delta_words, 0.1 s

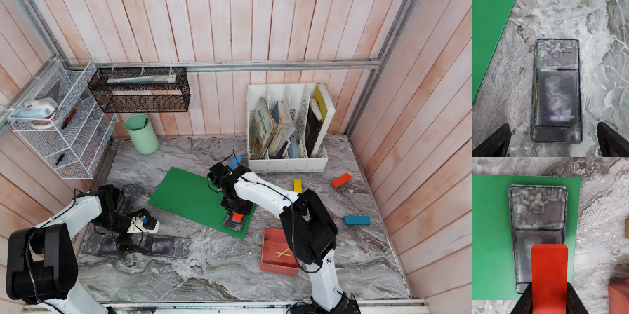R -3 814 422, 9 98 19, 93 -2 -35, 28. L -318 828 326, 56 82 -5, -8 -1 -100, 89. Camera 889, -2 78 63, 100 2 0

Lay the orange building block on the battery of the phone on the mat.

R left 3 up 3 away 7 tipaway 2 cw 1 tipright 1 close 14 L right 1 tipaway 0 open 1
